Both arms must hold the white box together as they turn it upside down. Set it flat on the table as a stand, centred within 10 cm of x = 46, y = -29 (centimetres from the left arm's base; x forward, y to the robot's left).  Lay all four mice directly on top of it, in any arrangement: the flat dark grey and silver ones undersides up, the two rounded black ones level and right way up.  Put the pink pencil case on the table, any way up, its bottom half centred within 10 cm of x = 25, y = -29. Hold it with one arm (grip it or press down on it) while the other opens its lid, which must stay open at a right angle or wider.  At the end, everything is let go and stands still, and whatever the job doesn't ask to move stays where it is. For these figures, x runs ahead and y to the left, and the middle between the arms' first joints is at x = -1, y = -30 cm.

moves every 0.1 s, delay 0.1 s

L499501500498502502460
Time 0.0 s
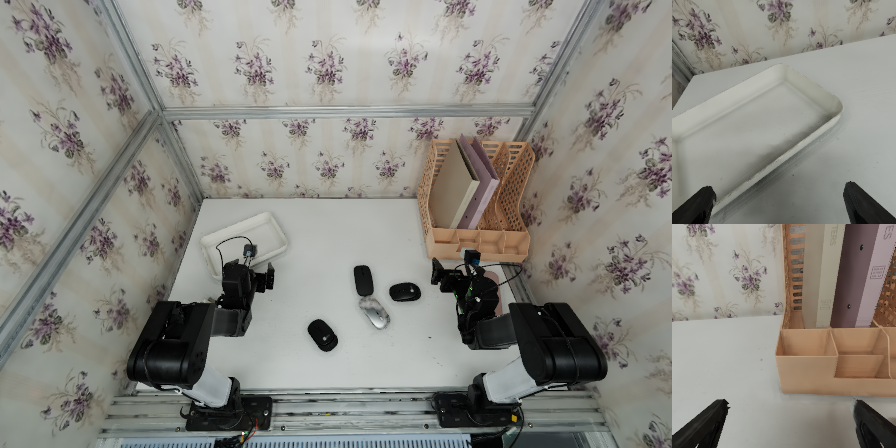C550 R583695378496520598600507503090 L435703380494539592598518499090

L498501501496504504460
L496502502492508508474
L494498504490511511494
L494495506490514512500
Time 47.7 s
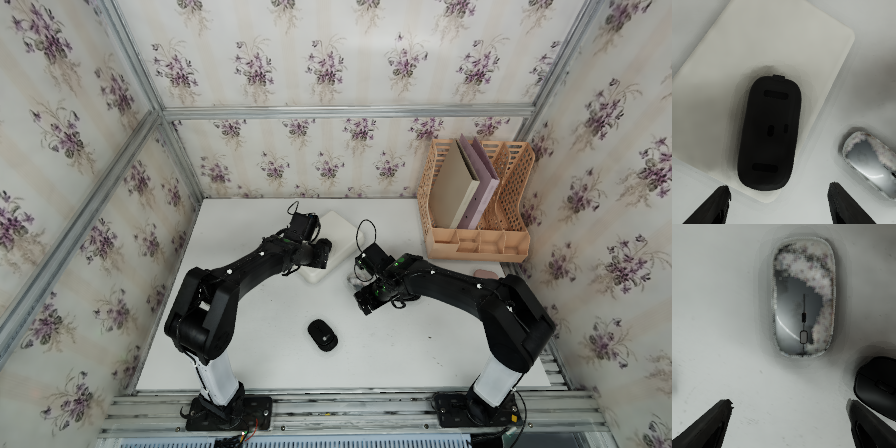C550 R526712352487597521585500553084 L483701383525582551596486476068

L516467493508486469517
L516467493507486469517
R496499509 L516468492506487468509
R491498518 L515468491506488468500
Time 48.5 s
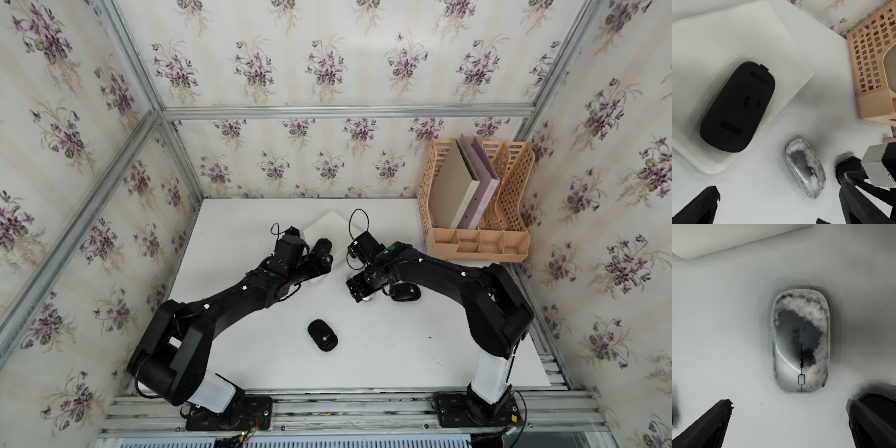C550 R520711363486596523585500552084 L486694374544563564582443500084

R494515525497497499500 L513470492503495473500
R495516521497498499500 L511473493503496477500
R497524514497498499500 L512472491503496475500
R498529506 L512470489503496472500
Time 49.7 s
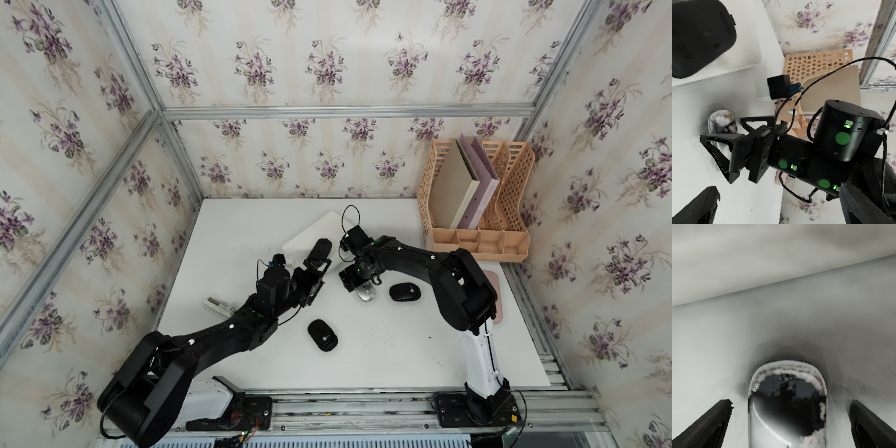C550 R515723375486596523584499554084 L491685361565530570525405517084

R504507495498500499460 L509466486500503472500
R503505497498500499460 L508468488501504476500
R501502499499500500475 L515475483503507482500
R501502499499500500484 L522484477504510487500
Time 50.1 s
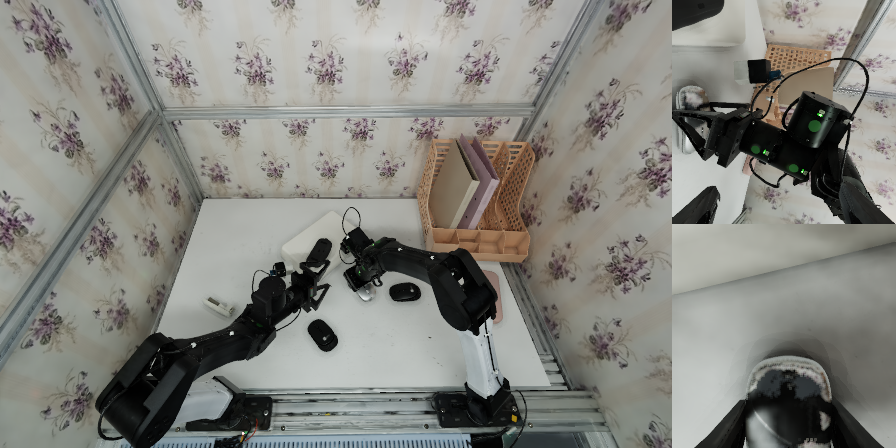C550 R516724374486597522584500554056 L493681357570518569504402521084

R501502499500500499484 L529493470504514491500
R501502499500500499484 L531500469503515494500
R501502499 L527499473503513494500
R501492499 L524496476504512494500
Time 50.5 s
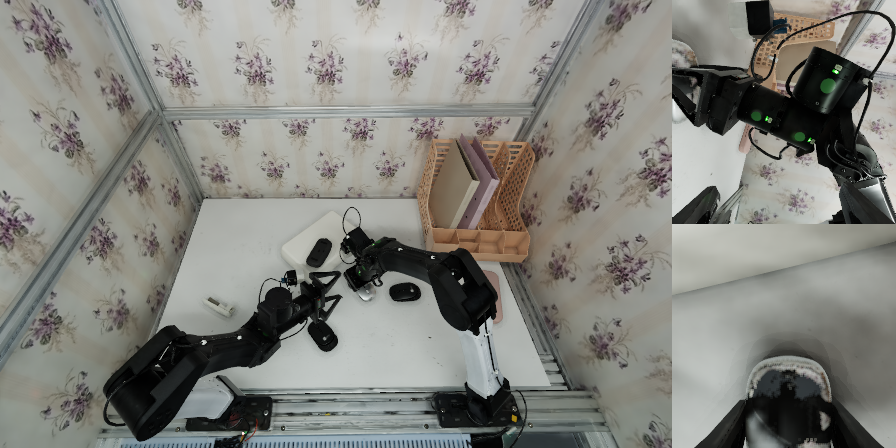C550 R516724374486597522584500554056 L502684349579515560502402521084

R501482498 L522495478504511494500
R501468500500503504490 L515491484504508494500
R501454502500506508490 L509488490504505494500
R499454508502511515490 L503486495504503495500
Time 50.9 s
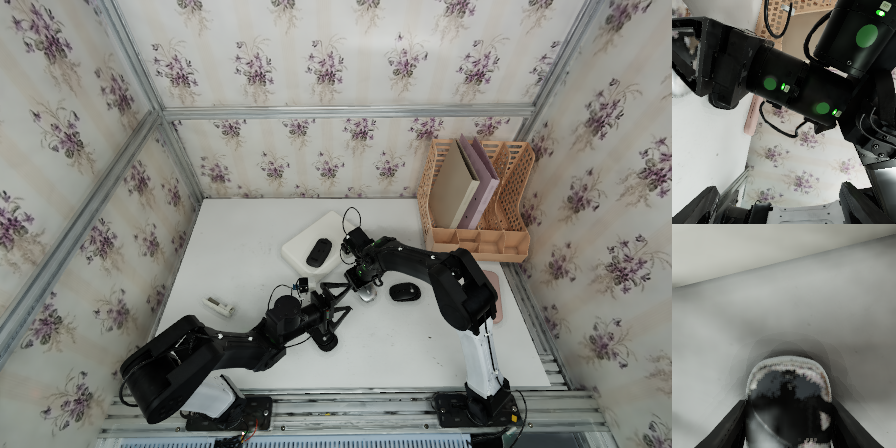C550 R517724373487597519584500554056 L508686343584514552503402521084

R497455514505515521490 L502487497503502495500
R493460516506517525490 L502490497502502496500
R492468515505518527490 L502490497502502496500
R489470516505517528490 L501491497502502497500
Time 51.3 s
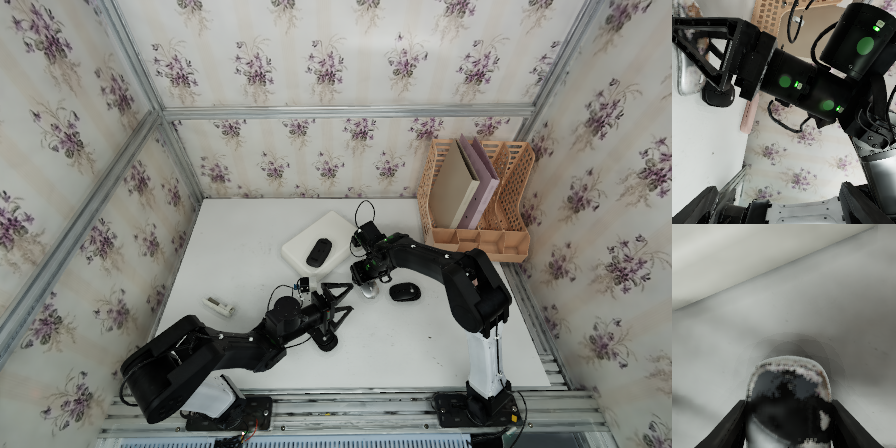C550 R520719375477595520590513542056 L508685342585512552502402519084

R487467517506517530490 L501494497501502498500
R485461519506516531490 L500496498
R484456520507516532490 L500497499
R483453520507515533490 L500497500
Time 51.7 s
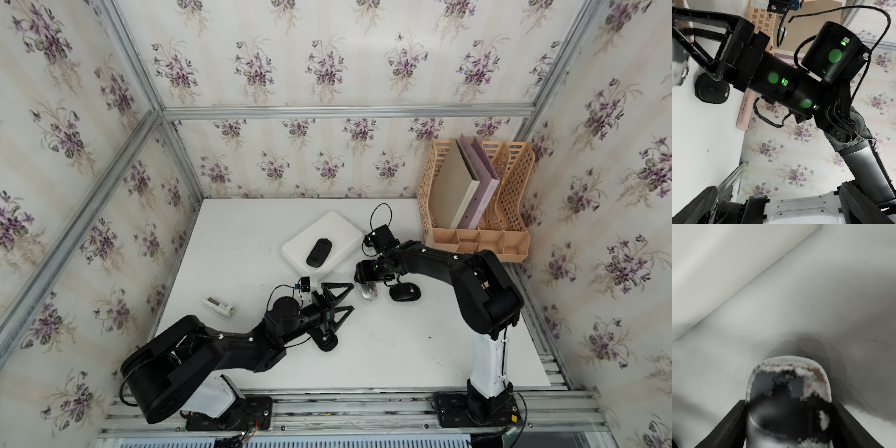C550 R521720376462589523591533524056 L509684342586510550500402518084

R484453517506514533490 L499498501
R485452515505513534490
R486449514505512534490
R486446511505510534490
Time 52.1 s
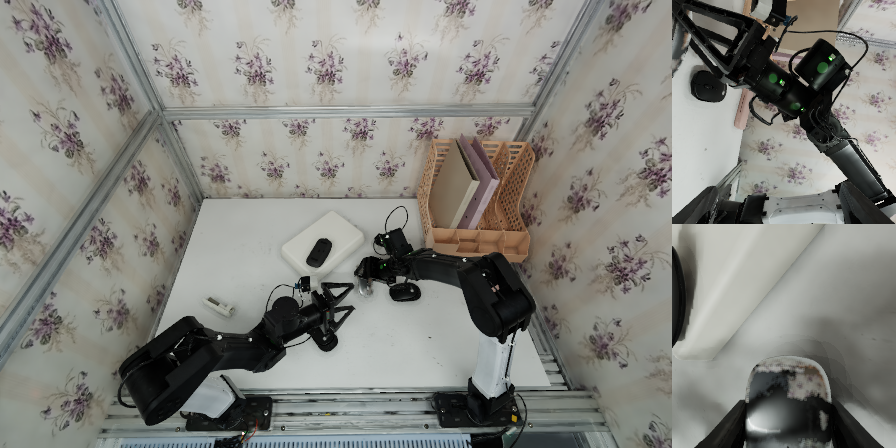C550 R520718377445579528583555508056 L509683341586509550500402518084

R486443510505509535490
R486441507505507535490
R487440504504506535490
R487438500503504535490
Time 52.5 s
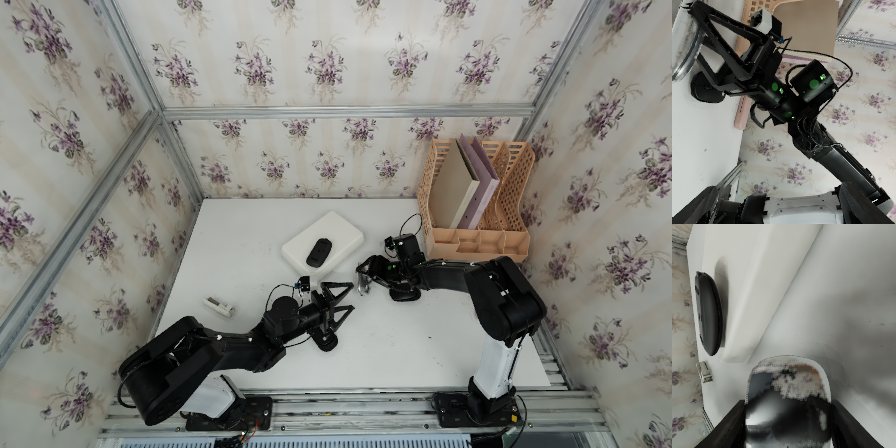C550 R520714376430564532567575496056 L509683342586509550499402518084

R488437497504502534490
R488436493504501533490
R490436490504499532490
R490437487504498531490
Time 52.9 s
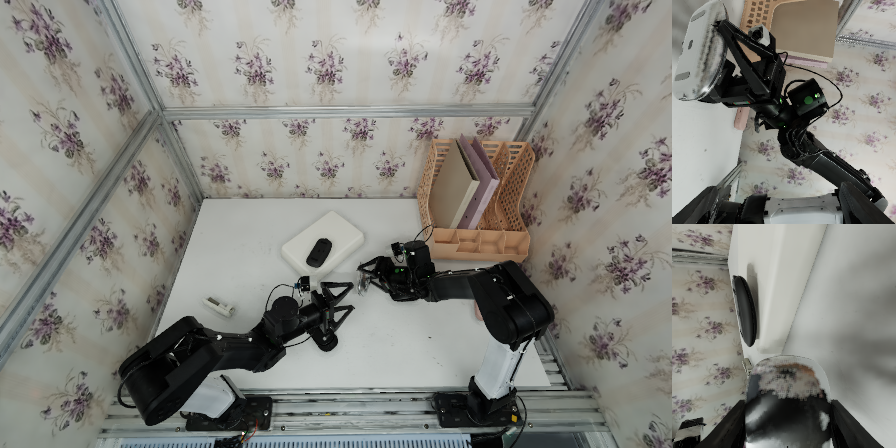C550 R519708372418547533545588486056 L509683342586509550499402518084

R491437485504496530490
R491439482505495527490
R492441482506494525490
R493445486507495520490
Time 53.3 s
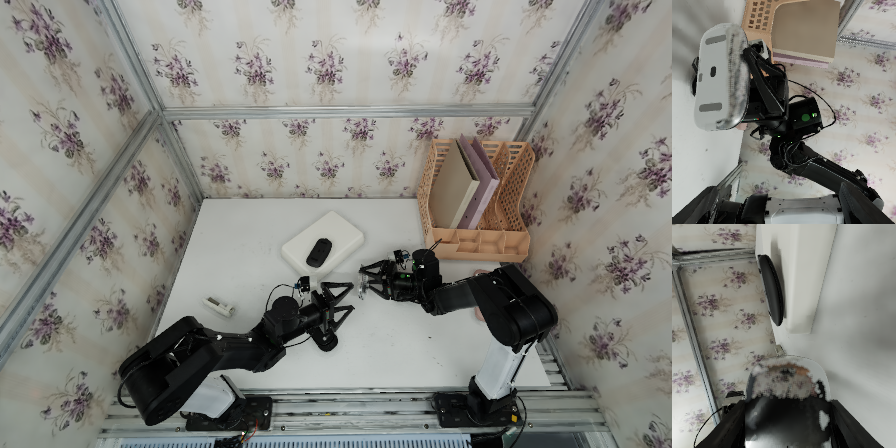C550 R518702366409530530524595478056 L509683342586509550500402518084

R493449488508495517490
R494453488508496515490
R495457488508496513490
R495460489508496512490
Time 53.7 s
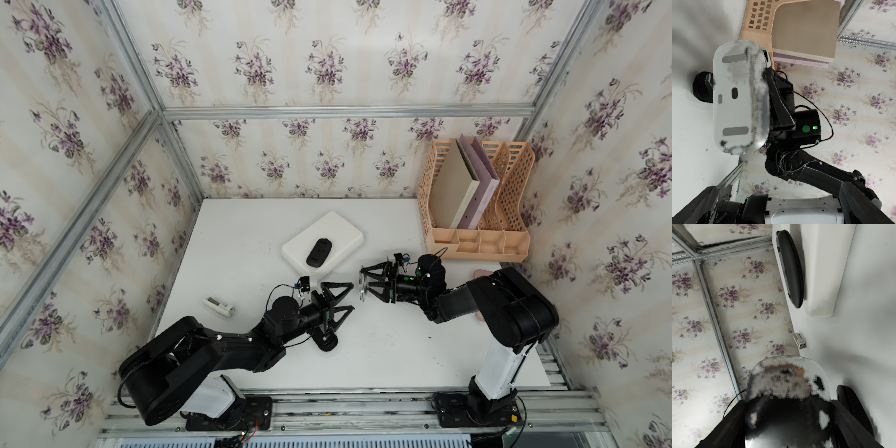C550 R517697362406519528513596476056 L509683342586509550500402518084

R495462492509496510490
R495463491510496510490
R495465490509496509490
R495467489508496509490
